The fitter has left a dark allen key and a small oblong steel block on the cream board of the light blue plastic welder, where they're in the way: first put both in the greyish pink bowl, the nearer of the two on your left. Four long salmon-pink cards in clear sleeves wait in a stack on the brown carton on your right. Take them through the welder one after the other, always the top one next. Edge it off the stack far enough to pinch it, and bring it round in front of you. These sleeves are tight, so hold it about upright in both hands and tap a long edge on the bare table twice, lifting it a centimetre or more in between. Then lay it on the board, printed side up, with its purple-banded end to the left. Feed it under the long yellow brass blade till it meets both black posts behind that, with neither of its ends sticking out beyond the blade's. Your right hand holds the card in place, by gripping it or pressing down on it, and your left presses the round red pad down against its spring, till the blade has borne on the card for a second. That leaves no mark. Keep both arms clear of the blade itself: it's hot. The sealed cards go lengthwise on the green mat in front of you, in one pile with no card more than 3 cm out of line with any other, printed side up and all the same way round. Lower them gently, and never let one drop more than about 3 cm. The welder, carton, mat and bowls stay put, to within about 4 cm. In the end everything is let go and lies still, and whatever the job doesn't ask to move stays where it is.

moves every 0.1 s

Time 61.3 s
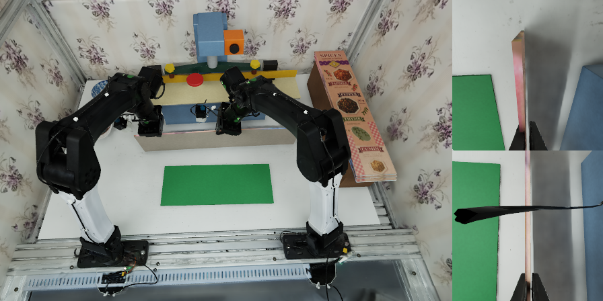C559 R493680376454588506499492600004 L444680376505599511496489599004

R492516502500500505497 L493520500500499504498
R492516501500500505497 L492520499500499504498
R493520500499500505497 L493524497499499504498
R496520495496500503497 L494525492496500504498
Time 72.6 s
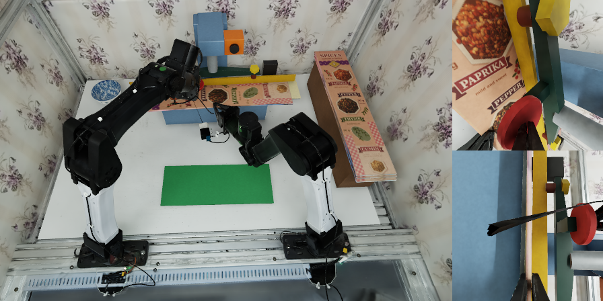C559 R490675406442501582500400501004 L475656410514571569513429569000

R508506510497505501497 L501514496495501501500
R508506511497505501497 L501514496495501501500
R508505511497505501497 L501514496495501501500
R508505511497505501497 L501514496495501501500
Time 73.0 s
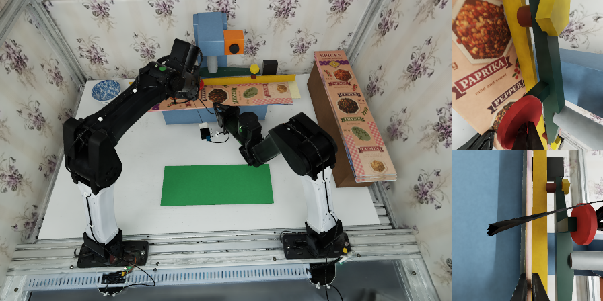C559 R490675406442501581500400501004 L475656410514571569514430570000

R508505511497505501497 L501514496495501500500
R508506511497505501497 L501514496495501500500
R508505511497505501497 L501513496496501500500
R508506511497505501497 L501513496496501500500
R508505510497505501497 L501514496496501500500
R508505510497505501497 L501514496496501500500
R508505511497505501497 L497499489492501502500
R508505511497505502497 L493485482488501504500
R508506511497505501497 L482467475489498503500
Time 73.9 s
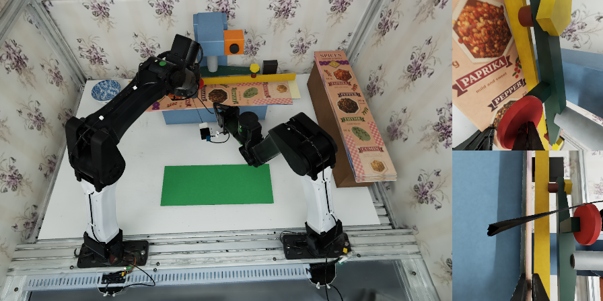C559 R490675406442501581500400501004 L475653410513574566514432572000

R508505511497505501497 L470454466492496501500
R508505511497505501497 L451466451491492500500
R508506511497505501497 L435471442493489499500
R510503506498505502497 L423473432493487500516
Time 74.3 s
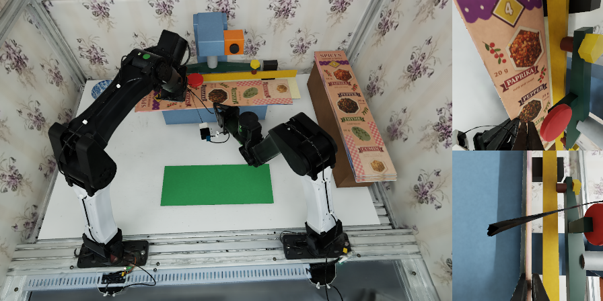C559 R490675406442501581500400501004 L462652396507585553512447584002

R511501501498506502497 L424469435497486499516
R512498486498507502497 L436464446502488498529
R514496472498507503497 L443468452504489497517
R517494452496508502497 L457471465506492497526
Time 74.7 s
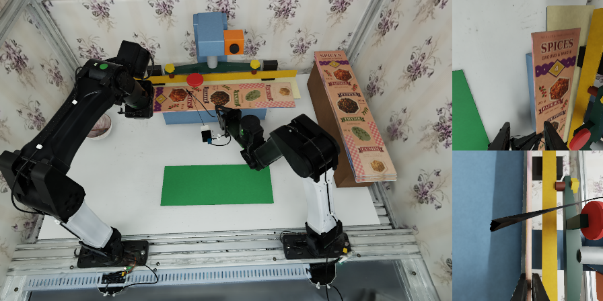C559 R492675403443501582500400501004 L442650380500589545503455589032

R513493439495506502497 L467473476508493498517
R511492430494505503497 L483472489510496498509
R512493428493505503497 L492473496511498498500
R513497429493506504497 L497473500511499498500
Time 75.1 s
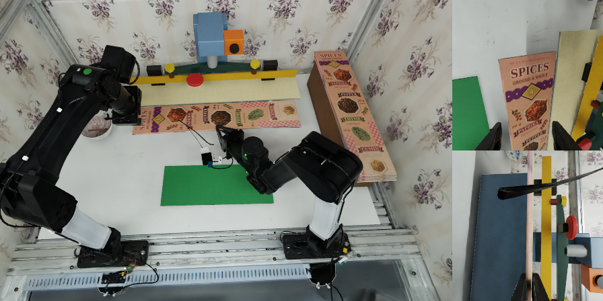C559 R493675377442508581498400509004 L435650373498591542497458591049

R514501431492508505497 L498473500512500498500
R513505436492511507497 L498473501512500498500
R512508441492513508497 L498472501512500498500
R511515447491513508497 L499473502512500498500
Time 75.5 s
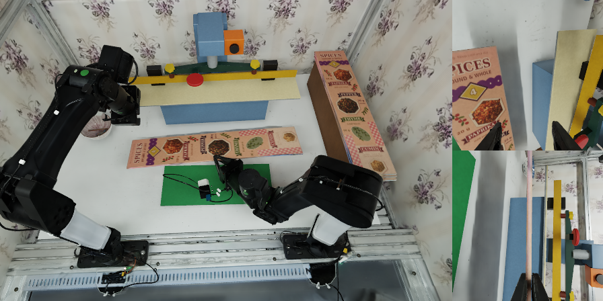C559 R491680351441517579496402518004 L434648373499589545497455589049

R511521452490513508497 L499479503509500499500
R509524459488511508497 L499487503506500500500
R507528465486509507497 L499495504
R508527482486508505497 L499498504
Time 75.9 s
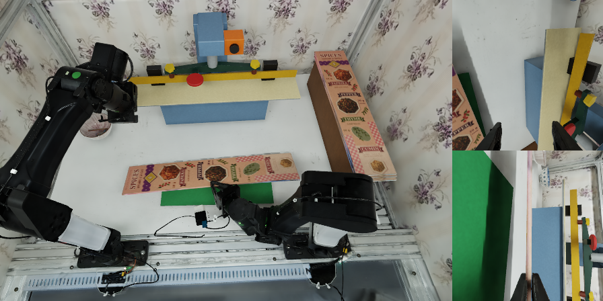C559 R489688336441525577497404529004 L435644373500586550496450586049

R509523496487507504497 L499499503
R509511504492507505497 L499499502
R507502506496506506497
R504497504498505506497
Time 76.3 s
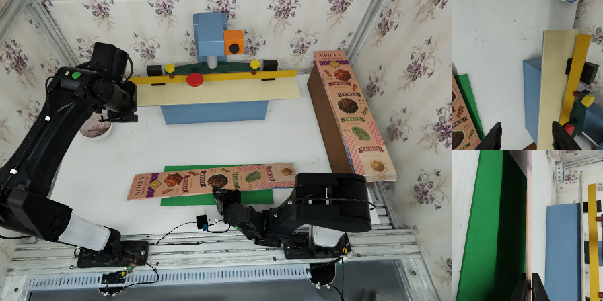C559 R490696333443534575495408539004 L434643373499586551496449586049

R503494504499504506497
R503493504500504506497
R503492505500504506497
R503492504500504505497
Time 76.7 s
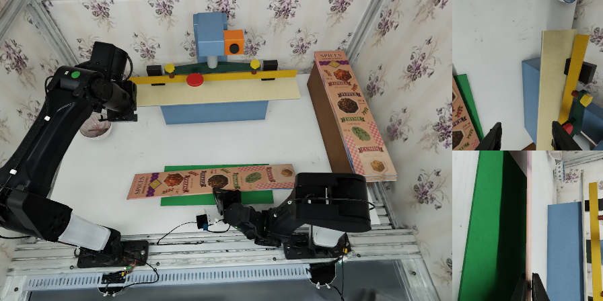C559 R490696333443535575497408540004 L434643374499586552496448586049

R503493504501504505497
R502493503501503504497 L500502500
R502494502501502503497
R502497501
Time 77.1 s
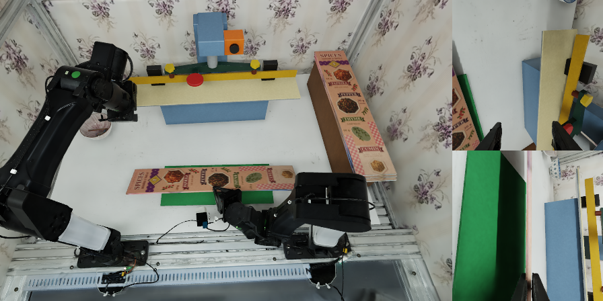C559 R491695334444532576501408540004 L434643374499586551496449586049

R502498500
R501498500
R500498500
hold
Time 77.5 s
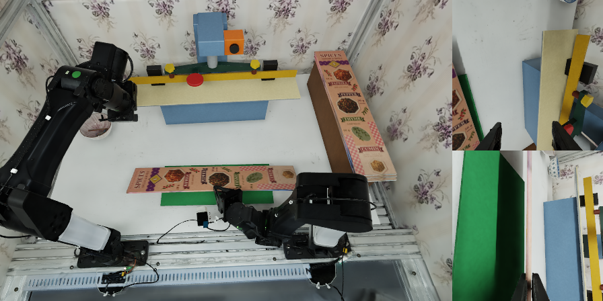C559 R491694334444532577502408540004 L434643374499586551496449586049

hold
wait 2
R500501500501499501497
R501501501501499502497
R503506501
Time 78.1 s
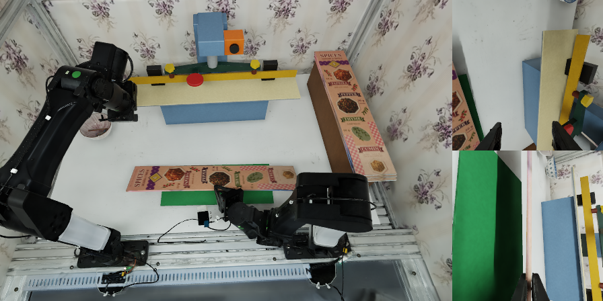C559 R492694334444530577505408539004 L434643374499586551496449586049

R504513500500498499497
R503522497496497496508
R502525495493497496500
R499525493488497496514
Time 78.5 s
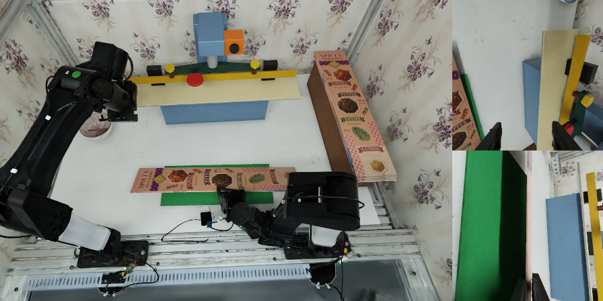C559 R493698334444533576503409541006 L434643374499586551496449586049

R500528491485497496500
R500526493483497496500
R498520494483497498494
R495514496486498499500
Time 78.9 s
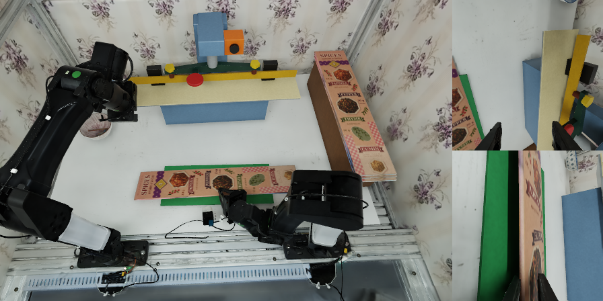C559 R495703333445543571502415553013 L434643374499586551496449586049

R493511496488498500504
R494510497491498499508
R495507498494498499505
R495504498496499499500
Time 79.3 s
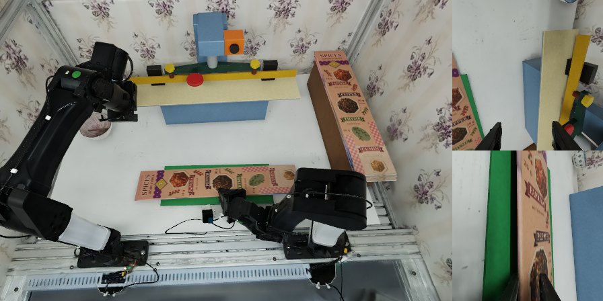C559 R494705333445548568502419558018 L434643374499586551496449586049

R494503498497498500500
R494502498497498500500
R495502498497498500500
R495502498
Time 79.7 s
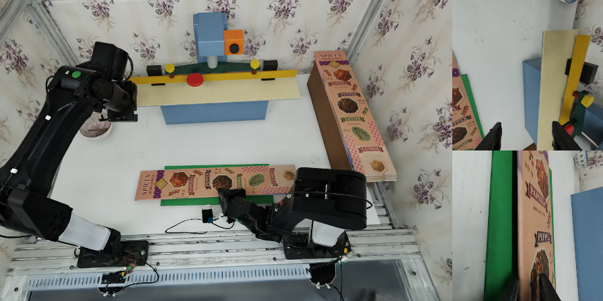C559 R494705333444549567501419559018 L434643374499586551496449586049

R495501498
R497501498
R499501499
hold
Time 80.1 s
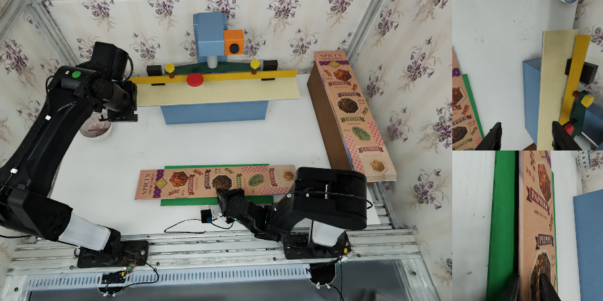C559 R493705333444550566501420560018 L434643374499586551496449586049

hold
hold
hold
R501499500500501499505
R502498500500502499505
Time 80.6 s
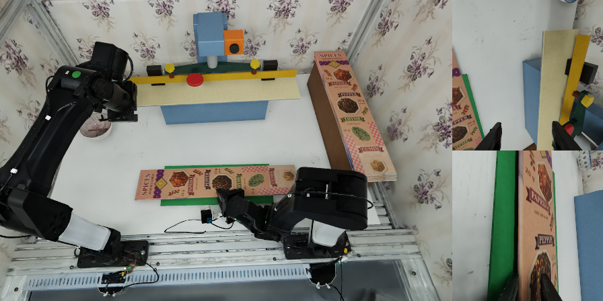C559 R493706333444550566500421561020 L434643374499586551496449586049

R503498497500503499509
R503499494501503499506
R504502488501503498500
R504504483501503498500
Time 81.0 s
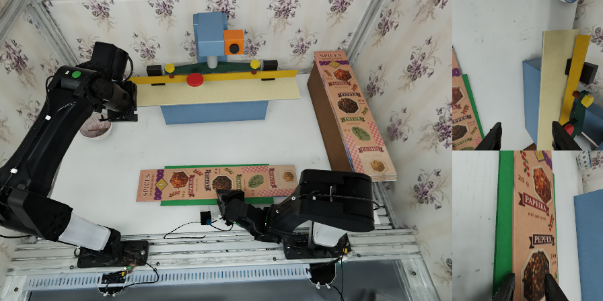C559 R493705331444550566501421561029 L434643374499586551496449586049

R506503481500503496500
R510503482500504494500
R520494491501507492500
R528488498501510491500
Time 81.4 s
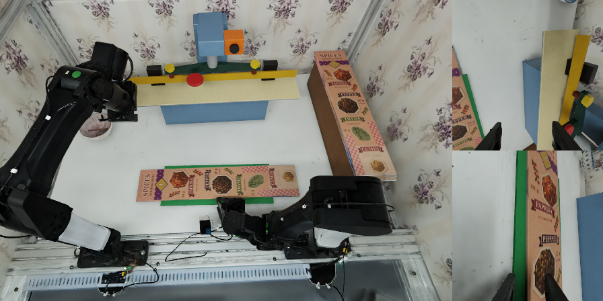C559 R493704324445552565500422562029 L434643374499586551496449586049

R537476504502514492500
R542469505502517492500
R549465515501521494512
R556464524501524495512
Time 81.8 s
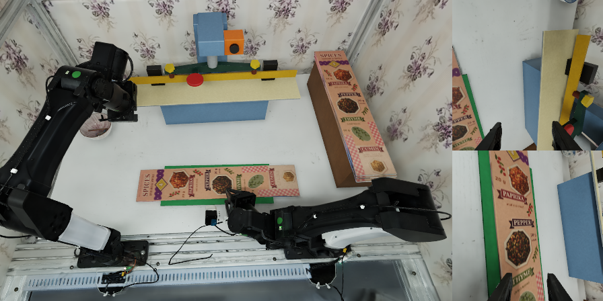C559 R500690325452550572511422561034 L434643374499586551496449586049

R562469537501527496517
R565473545501530496511
R565476551500531498516
R562476552500530499511
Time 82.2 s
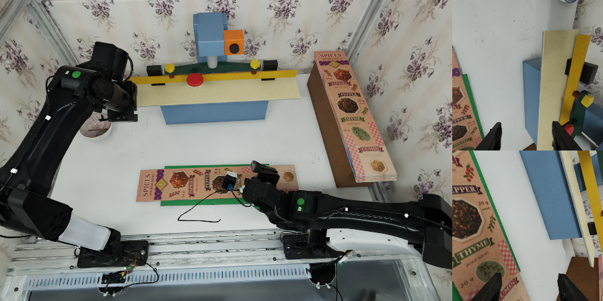C559 R521676342479548585537423552058 L434643374499586551496449586049

R562477555500530501516
R558478555500529502511
R557482556500530502516
R556484558500530503511
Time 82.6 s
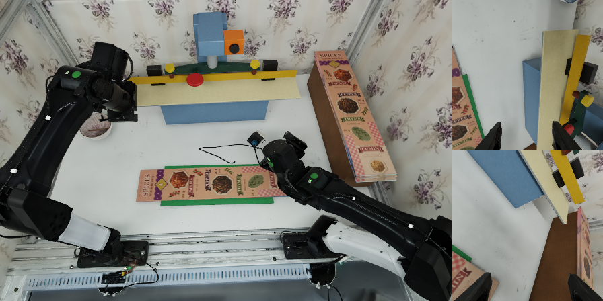C559 R543668360512547588558426532078 L434643374499586551496449586049

R555489560500532504514
R555491560501533504509
R552494559502534505505
R553498559502536505500
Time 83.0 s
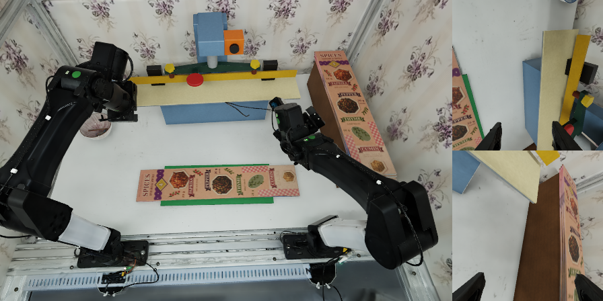C559 R561667380541551576569428510089 L434643374499586551496449586049

R553503557501537504500
R554507553500536504500
R554512545500532503500
R554515539499529502500
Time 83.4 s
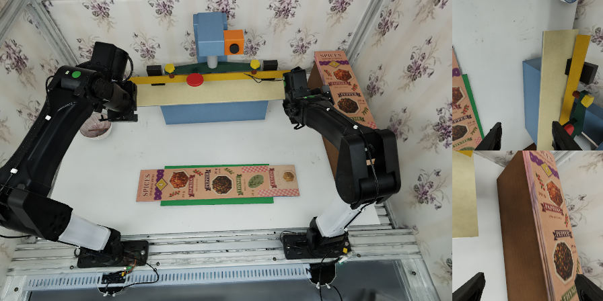C559 R577667401562553558573434483089 L434643374499586551496449586049

R549519524498521500500
R542522512498515499500
R530521499496509498500
R521518498496506497500
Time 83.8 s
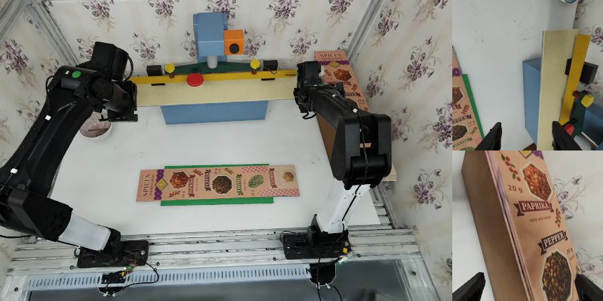C559 R590671405569554548571435472089 L434643374499586551496449586049

R511514500497504497500
R506512500497502497500
R503511500497502497500
R502510501498502497500
R502510500498501497500
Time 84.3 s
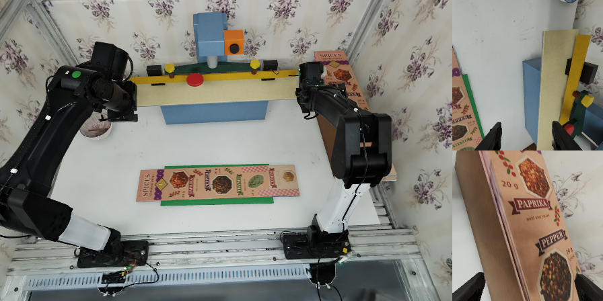C559 R591672405570554547570435471089 L434643374499586551496449586049

R503510500498502497500
R502509500498501498500
R502508499497501498500
R501504499
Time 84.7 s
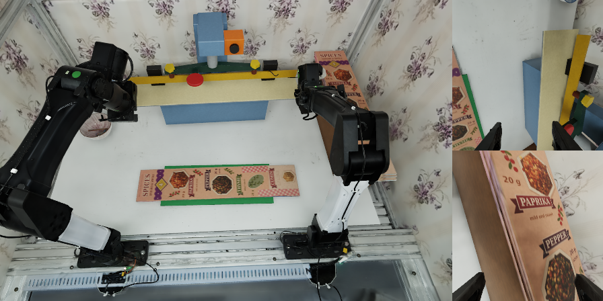C559 R592674406571554545569433471089 L434643374499586551496449586049

hold
hold
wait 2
R501501501500499500500
R502501502
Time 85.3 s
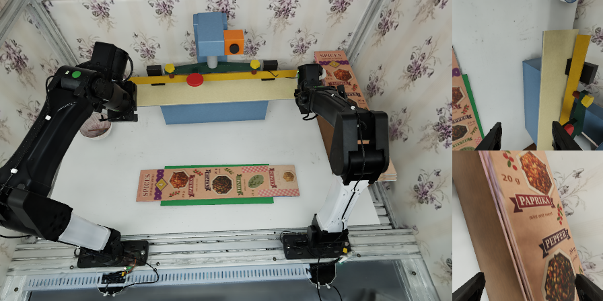C559 R592674406572553544568433471089 L434643374499586551496449586049

R505505503501499500500
R507508503
R509516502501499501500
R509521501
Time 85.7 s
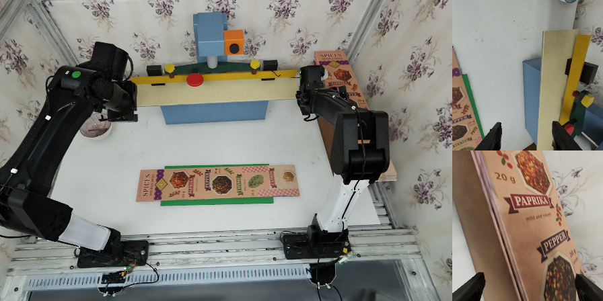C559 R595676406573552544567432470089 L434643374499586551496449586049

R504524500499498501500
R500525500498498502500
R497517502499498502500
R497514502499497502500
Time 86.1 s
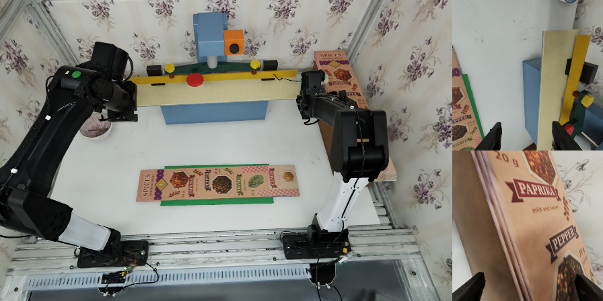C559 R596679406574551544566431469090 L434643374499586551496449586049

R495514499498498503500
R492515498497498503500
R488515497497498503500
R485515496496499503500
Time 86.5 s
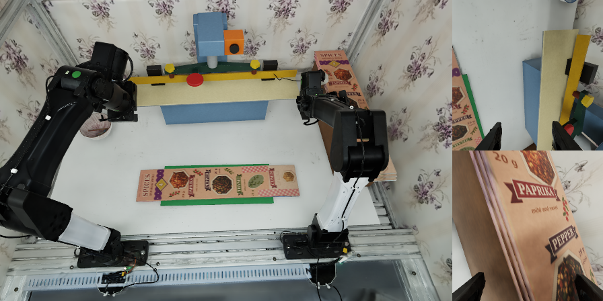C559 R596679406574550544566432468090 L434643374499586551496449586049

R480515495496499503500
R475515495496499504500
R474515497496498504500
R475515498496497505500
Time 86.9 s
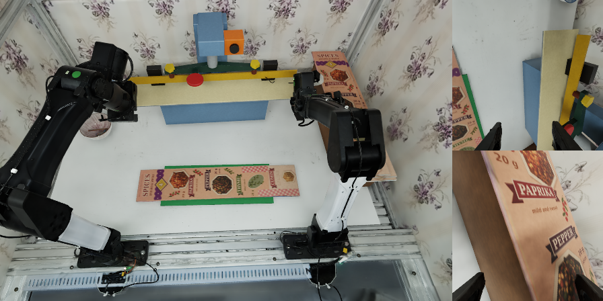C559 R592680405575549544564431467090 L434643374499586551496449586049

R478515499496497505500
R481515499495497505500
R484513499495497505500
R487510498494496505500
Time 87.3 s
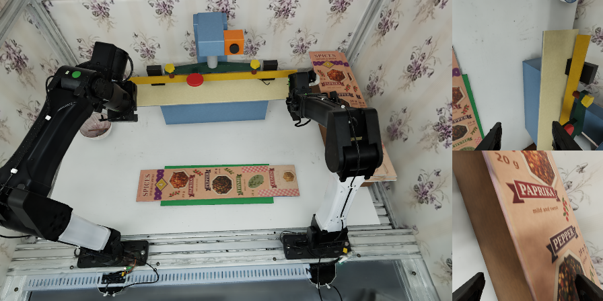C559 R589680405575549544564431467090 L434643374499586551496449586049

R488504497494496505500
R489499497495497505500
R490492498496497505500
R491486500498497505500
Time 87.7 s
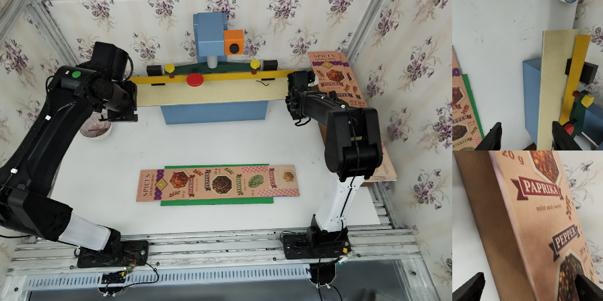C559 R588680404574552542565430471090 L434643374499586551496449586049

R492482502500497504500
R492480503503498504500
R493483503503498504500
R493484502503498504500
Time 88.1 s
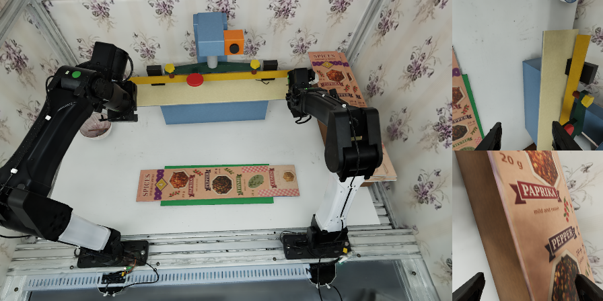C559 R588678404574553541566430473090 L434643374499586551496449586049

R493485502504498503500
R493486502504498503500
R493486502504498503500
R493486502504498503500
R494487502504498503500
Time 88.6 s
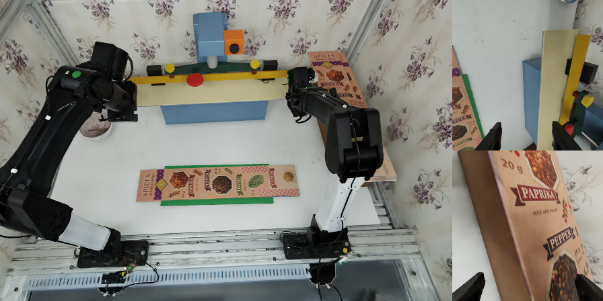C559 R587677404573553543567431473090 L434643374499586551496449586049

R496490502503499502500
R498495502
hold
R500502500
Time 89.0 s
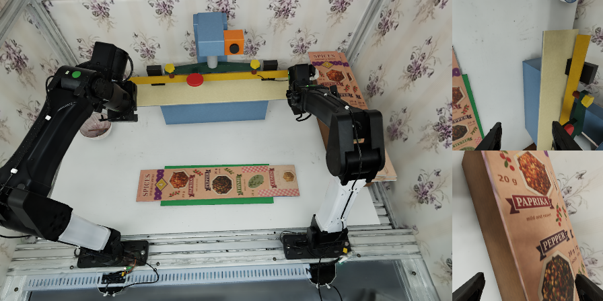C559 R586674405572553545568433471090 L434643374499586551496449586049

R500502500
R500502500
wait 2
R502497501499499493500
R504492502499498487500
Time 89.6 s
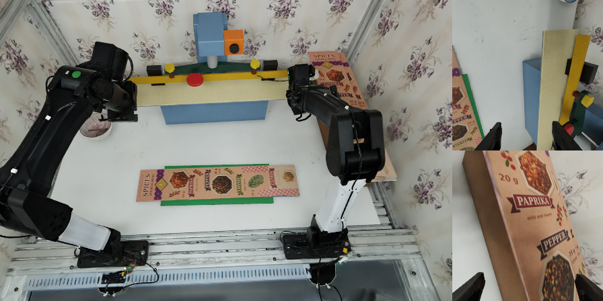C559 R586674405572553545567432472090 L434643374499586551496449586049

R505488502497497477500
R506488499495497469500
R506490495492497465500
R506489493491497463500
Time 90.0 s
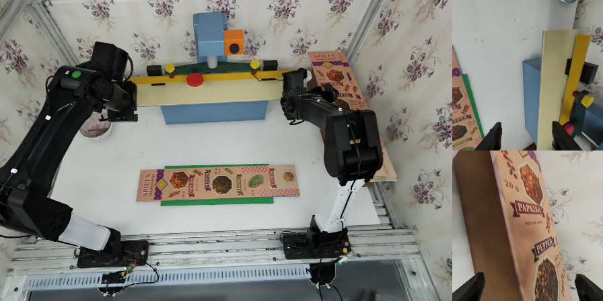C559 R586672405580536548550416480090 L434643374499586551496449586049

R506488493493498466500
R505488493494498469500
R504489493495499473485
R504493492495499475485
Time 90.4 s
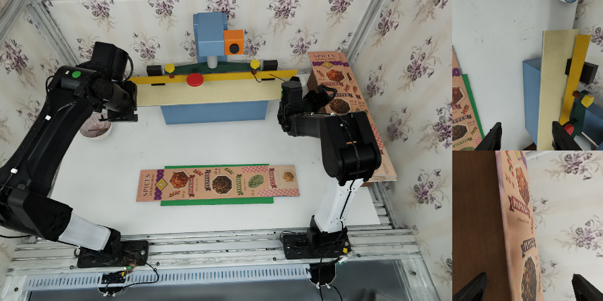C559 R588670403585515551525404488080 L434643374499586551496449586049

R503500491494500477479
R503503490494500480486
R503507491494500485480
R503511491494500489486
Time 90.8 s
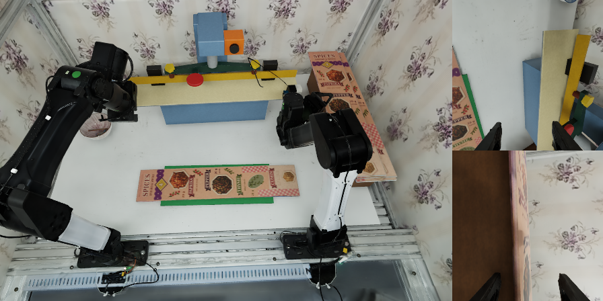C559 R588671402585504552508401494057 L434643374499586551496449586049

R502510493496501493475
R502510494496501496482
R502508494497501497491
R502508494497501498500
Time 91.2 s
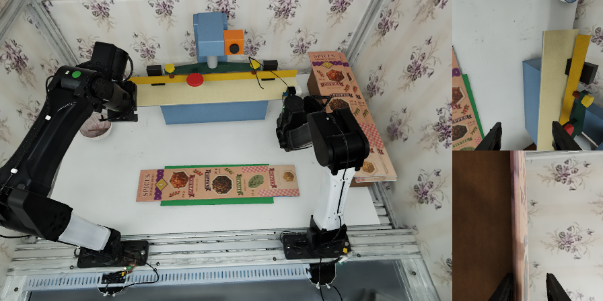C559 R588671402585501553504400496032 L434643374499586551496449586049

R502509494497501498500
R502510494497501498500
R502510495497501499468
R501507497498501499468
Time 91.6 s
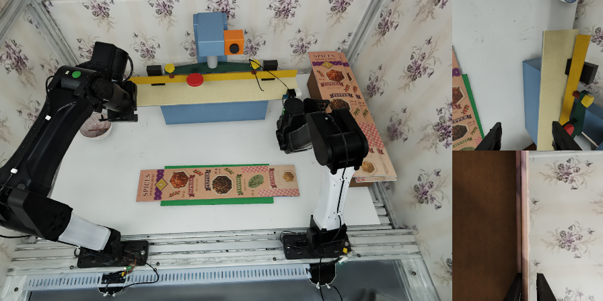C559 R589672401585501552502400498008 L434643374499586551496449586049

R501503498499500500488
R501502499
R501502499
R501502499
R501502499
R501502499
R501502499
R501502500
R501502500
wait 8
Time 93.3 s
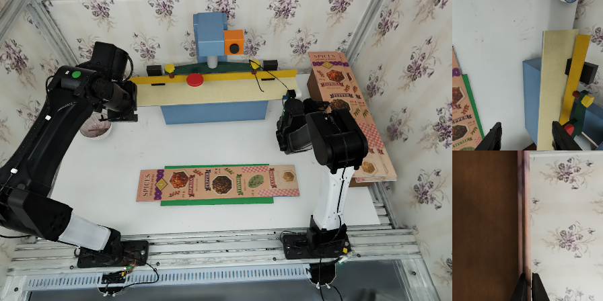C559 R589673400585501552502400498004 L434643374499586551496449586049

R499499498498500500497
R499497497497501499497
R498488494496501499497
R498480492495501499497
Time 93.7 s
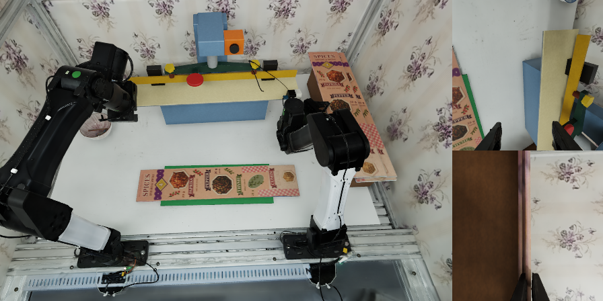C559 R589672400585502552503400499004 L434643374499586551496449586049

R496466488494501498497
R494453487494501498497
R492442484495500498497
R490436482497500499497
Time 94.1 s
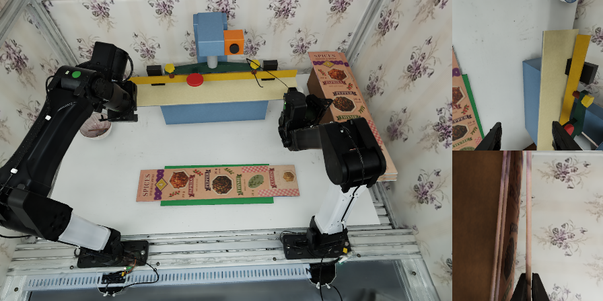C559 R587662395584506553503400506004 L434643374499586551496449586049

R484436472497496501497
R477438464497491503497
R471447452497486506497
R467458444496482508497
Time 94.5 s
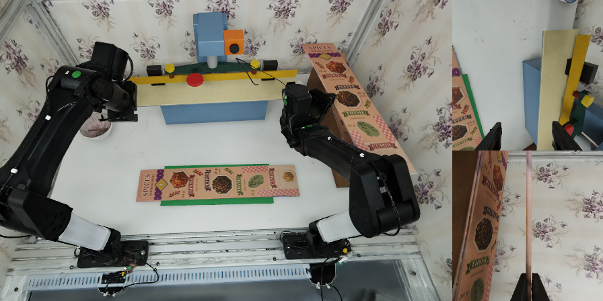C559 R580644382578511562509401506004 L434643374499586551496449586049

R465475438494479508497
R465488435492477508497
R467497436492477508497
R470500438493477508497
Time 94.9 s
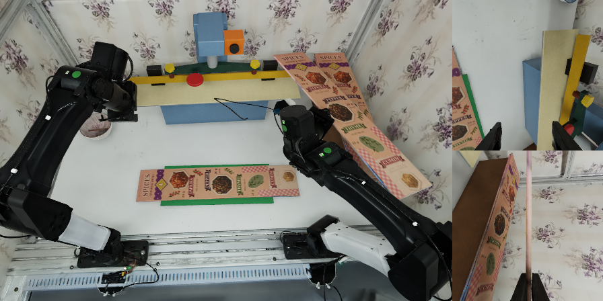C559 R568639362557521579518402513004 L434643374499586551496449586049

R467502443492476509497
R463501446491475511497
R448499454488471515497
R437497459485467520497
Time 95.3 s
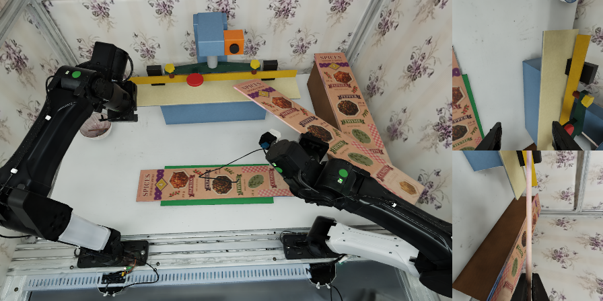C559 R554642347530533590522406527004 L434643374499586551496449586049

R427500470481464520497
R419503478479461520497
R417503491477461519497
R412500499478459520497
